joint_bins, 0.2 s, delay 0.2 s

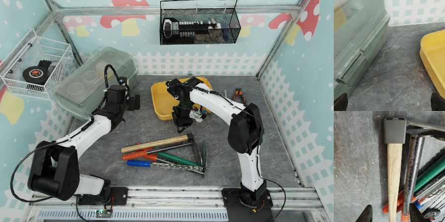R joints 40 121 108 -79 -15 115, 283 -16 114, -18 17 -97, -96 -25 14, 40. L joints -16 80 49 -1 -12 -4, 411 230 173, 84 -2 -54, -4 -100 -3, 94. Camera -123 35 829, 57 0 -82, 1 -100 0

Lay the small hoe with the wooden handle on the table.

129 128 102 154 128 129 105 128 128 128 128 128 128 255
